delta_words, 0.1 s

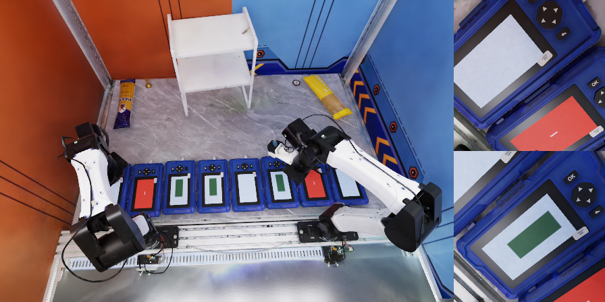R 214 772 353, -13 99 9, 61 1 79, 0. L -367 770 336, -13 99 9, 60 1 80, 0. Camera 912, 0 87 50, 100 0 0

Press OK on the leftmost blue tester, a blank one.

R right 0 tipaway 0 L left 3 down 1 away 2 cw 1
